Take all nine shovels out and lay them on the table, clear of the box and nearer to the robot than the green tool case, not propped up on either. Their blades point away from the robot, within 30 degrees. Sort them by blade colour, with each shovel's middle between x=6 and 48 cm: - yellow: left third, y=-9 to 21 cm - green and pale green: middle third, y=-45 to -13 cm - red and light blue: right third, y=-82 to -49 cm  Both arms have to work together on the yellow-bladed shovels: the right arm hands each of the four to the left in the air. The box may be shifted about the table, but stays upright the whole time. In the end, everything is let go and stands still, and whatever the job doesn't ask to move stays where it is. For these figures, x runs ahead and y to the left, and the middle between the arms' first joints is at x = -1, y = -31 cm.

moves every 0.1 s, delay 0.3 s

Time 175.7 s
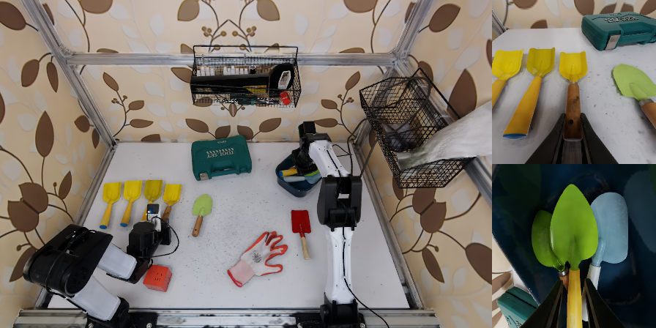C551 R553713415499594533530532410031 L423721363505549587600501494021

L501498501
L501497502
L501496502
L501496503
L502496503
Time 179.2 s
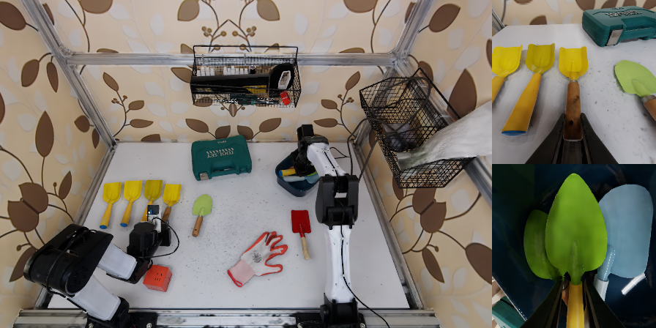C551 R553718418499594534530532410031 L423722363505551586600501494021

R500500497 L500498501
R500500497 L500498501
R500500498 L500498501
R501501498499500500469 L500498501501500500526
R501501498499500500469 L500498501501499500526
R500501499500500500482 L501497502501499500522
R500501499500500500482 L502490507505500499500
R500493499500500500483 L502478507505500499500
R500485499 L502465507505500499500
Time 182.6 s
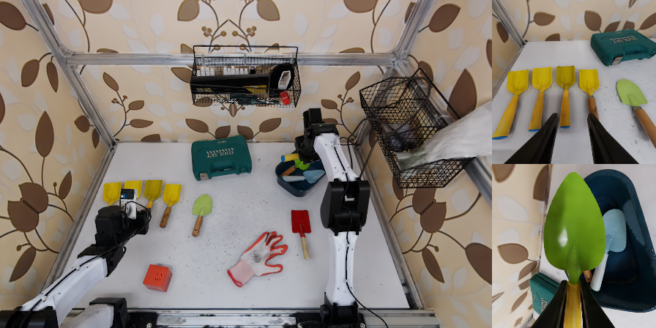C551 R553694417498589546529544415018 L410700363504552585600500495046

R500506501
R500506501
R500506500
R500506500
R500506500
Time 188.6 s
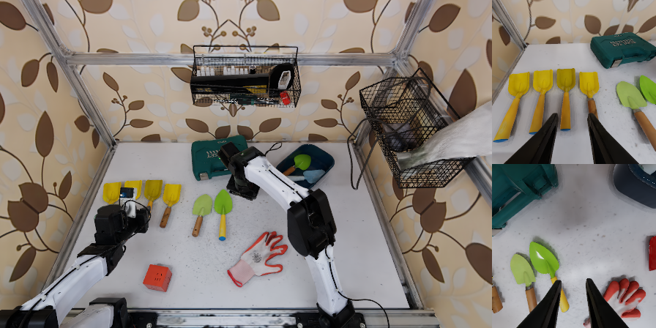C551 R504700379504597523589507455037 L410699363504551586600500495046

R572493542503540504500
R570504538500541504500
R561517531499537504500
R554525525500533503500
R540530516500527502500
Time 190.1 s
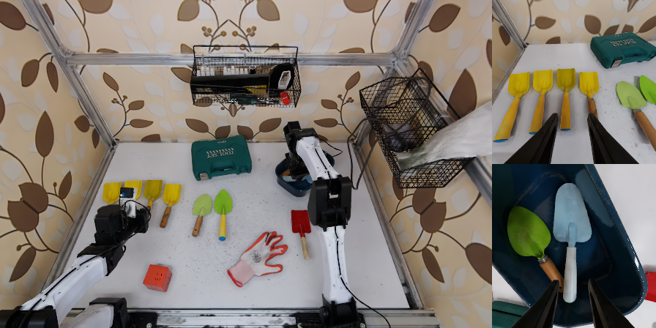C551 R549710406515597518521514403042 L410699363504551586600500495046

R505499502
R502499501
hold
hold
hold
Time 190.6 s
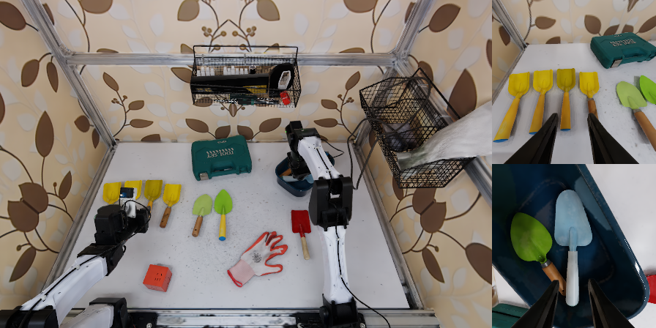C551 R551710407516597519518516403042 L410699363504551586600500495046

R498506501500501500496
R496513504
R498519505
R500523505
R501520504
R500516505
R500513505
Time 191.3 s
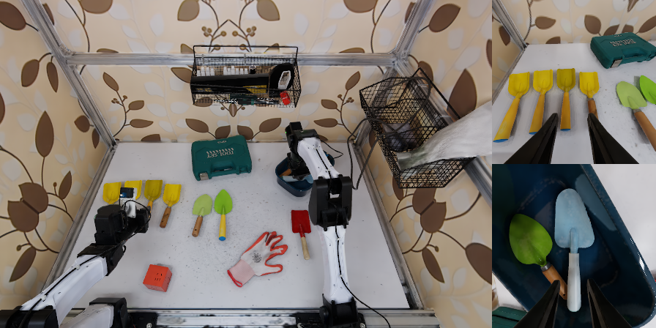C551 R551715407516597519517516403039 L410699363504551586600500495046

R501513504
R501513502
R502513502
R502513502
R502512503
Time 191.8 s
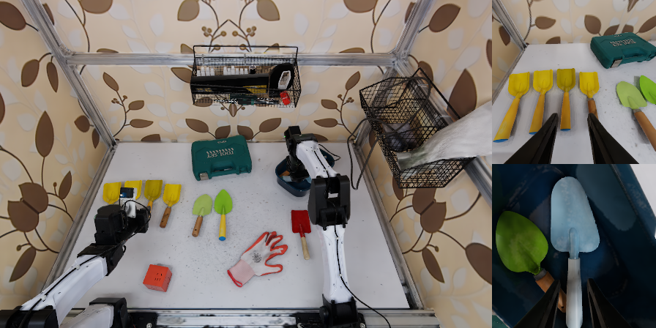C551 R551718409516597519516517403039 L410699363504551586600500495046

R502510502
R501508501
R501505500
R500505500
R500505499
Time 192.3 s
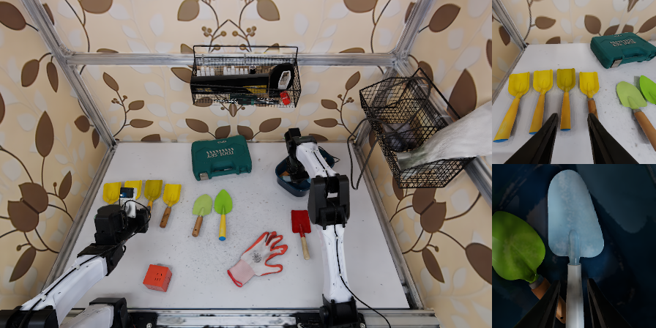C551 R551721409516597520516517403039 L410699363504551586600500495046

R500505499
R500505499
R500504499
R500502500
hold
hold
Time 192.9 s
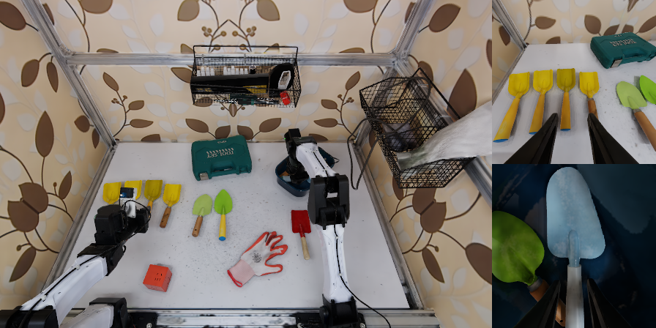C551 R551722409516597519516516403039 L410699363504551586600500495046

hold
R500498501
R500498501
R500498501
R500498501
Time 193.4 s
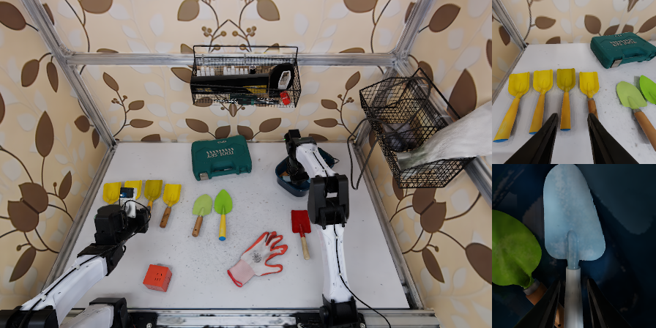C551 R552723409516597518517516403039 L410699363504551586600500495046

R499498501
R499498501
R500498501500501501461
R500499501500501501461
R500499501500501501480
R499500500500500501480
R498492500500500501480
R498483500
R499473500501500500490
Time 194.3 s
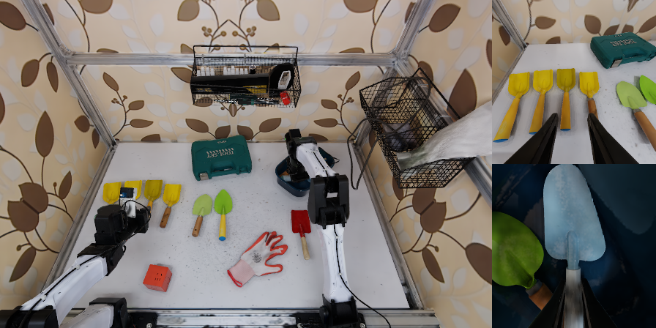C551 R552722410516597519516516403021 L410699363504551586600500495046

R499468498502500500490
R499462496503500500490
R499454495505500500490
R499445497507500501490
R500439499509501501490
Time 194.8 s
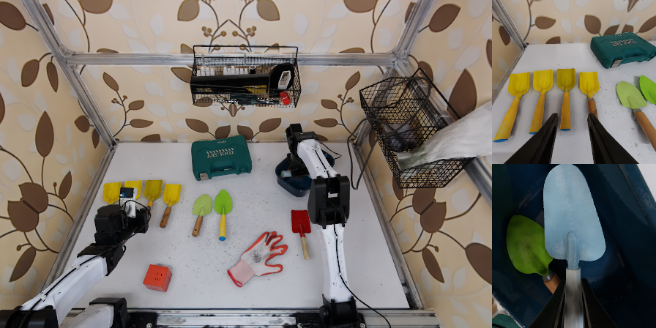C551 R552716410516597520516518403021 L410699363504551586600500495046

R500443500509501501490
R499453498508500501490
R499468496505500500490
R499476496504500500490
R500480497503500500490
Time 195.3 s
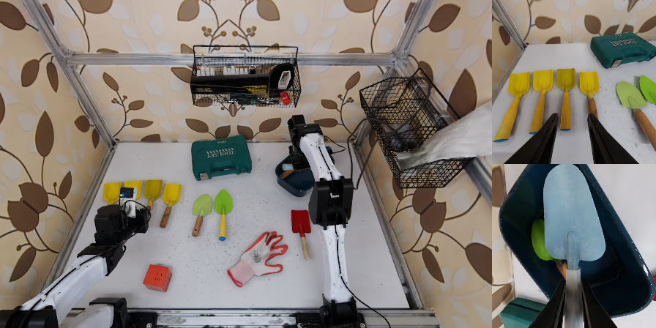C551 R552703411515595526516523404021 L410699363504551586600500495046

R500480498504501500490
R500480499504501500490
R499479499504500500490
R500481500504500500490
R500483500504501500490
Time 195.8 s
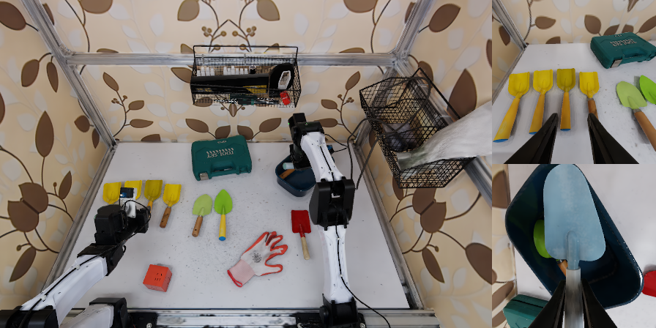C551 R552702410515596525516522404021 L410699363504551586600500495046

R501490501
R500497501
R500504501
R500505501
R500505501
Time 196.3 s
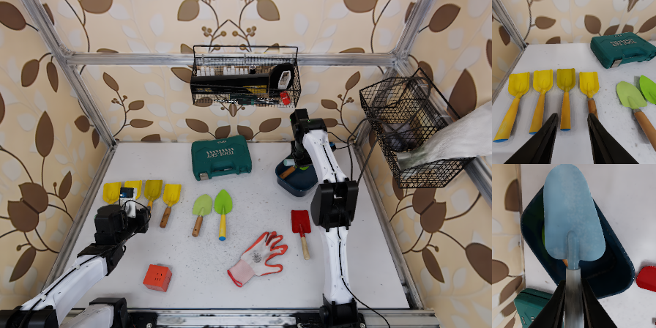C551 R552696409515595528515526405021 L410699363504551586600500495046

R500505501
R500505501
R500505501
R500505501
R500505501
R499505501
R502503488499493499490
R506502476498486498490
R511496453496474497490
R514478445500465498490
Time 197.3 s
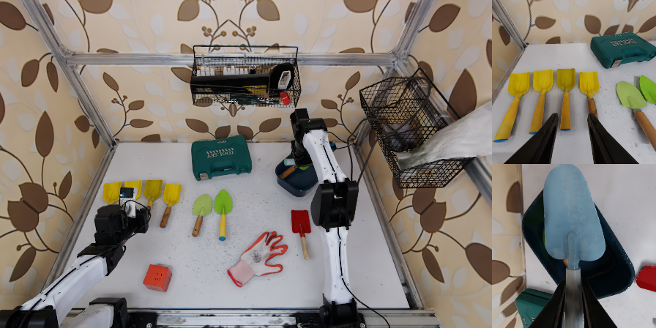C551 R553699408516595526517524404021 L410699363504551586600500495046

R516471441503458499490
R517476440503454499490
R514492440501452499490
R511506440498450498490
R509516440497449498490
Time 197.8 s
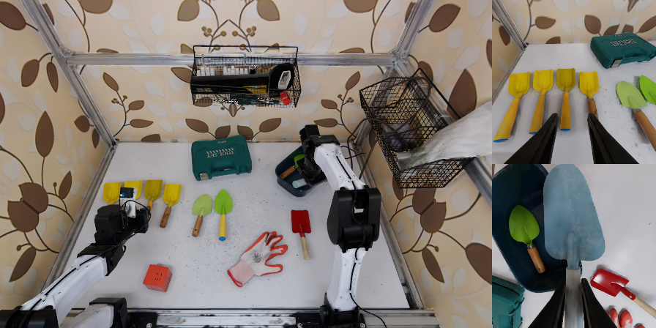C551 R559696384512596524550515415021 L410699363504551586600500495046

R509520441498449498490
R508523442498449499490
R507525444499450499490
R504523456500454500490
R501521465500459500490
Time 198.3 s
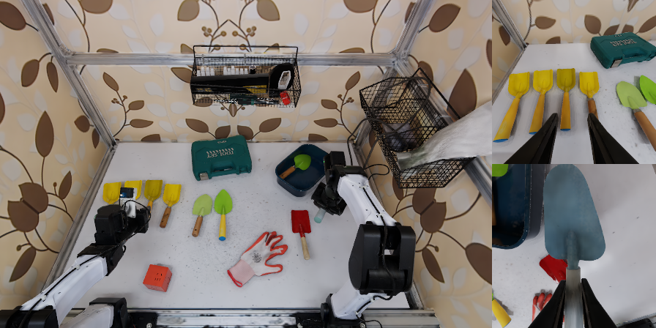C551 R567703357504598519588506452021 L410699363504551586600500495046

R498522479502470502490
R496526485503480503490
R494526492503488504490
R493524498504493504490
R493519504505495504490
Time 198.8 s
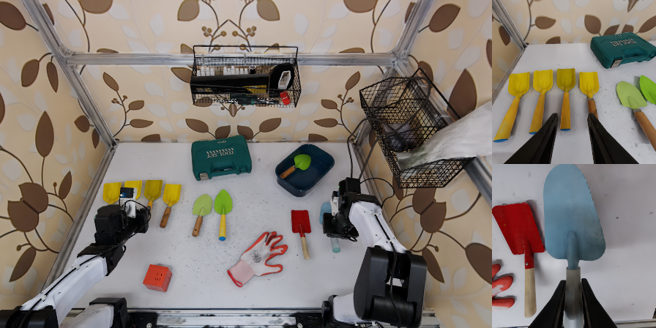C551 R570713342500599514600501491021 L410699363504551586600500495046

R493519504504497505490
R492514502503498505490
R492510500502498505490
R492505499502498505490
R492505497501498506490
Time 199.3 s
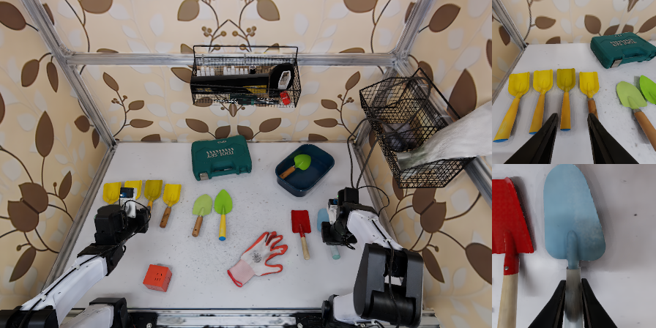C551 R571720341500599516600501495021 L410699363504551586600500495046

R492505496500498506518
R491505495500498506518
R493504496500498505516
R494503497500499503500
R497500498
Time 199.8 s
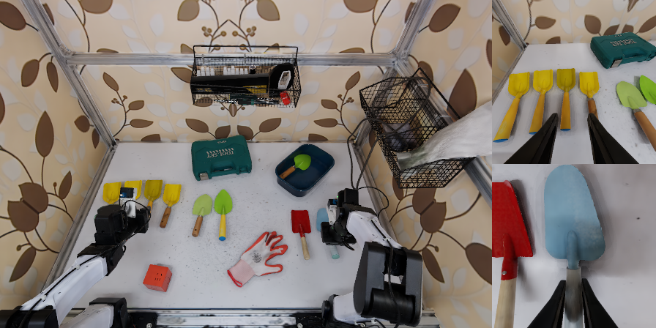C551 R570721342498598518600503496037 L410699363504551586600500495046

hold
hold
hold
hold
hold
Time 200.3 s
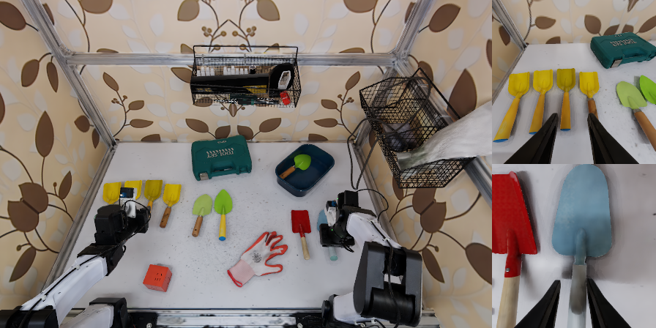C551 R569722341495598518600506497037 L410699363504551586600500495046

hold
hold
hold
hold
R501490498
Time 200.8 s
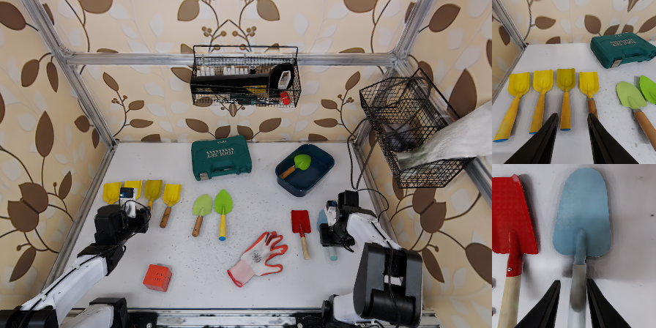C551 R569721341495598519600506497038 L410699363504551586600500495046

R501479496
R501461500
R501446506
R496441523502507502500
R490445534502514505500
R481457549502519508500
R476469560502523510500
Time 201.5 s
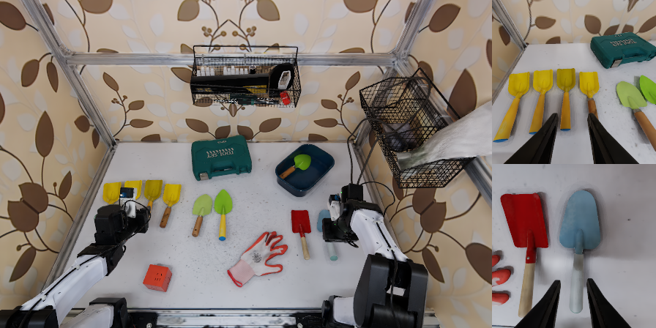C551 R569707344496598522600505496038 L410699363504551586600500495046

R473482569503527512500
R473488575505531513500
R473496580507532513505
R474500585509533512505
R475509587511532512500
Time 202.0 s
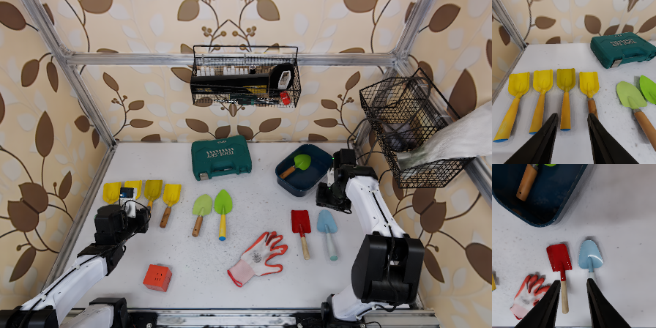C551 R561694367493596528595515472038 L410699363504551586600500495046

R476516586512532511500
R480525576511530510500
R484530568511527508500
R489527557510523506500
R492522550510520504500
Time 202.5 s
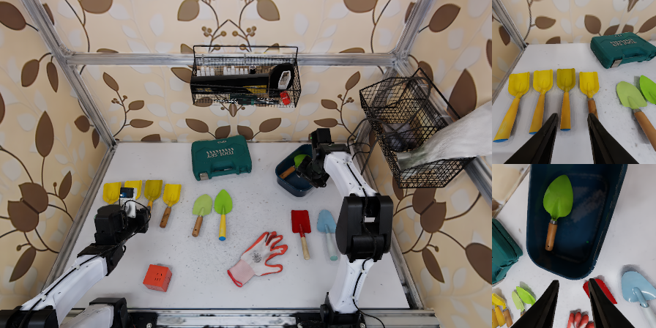C551 R551702398491592538574531441042 L410699363504551586600500495046

R494512541510515503500
R496507533509511501500
R498502524507508500500
R498500520506505499500
R498499516505503499500
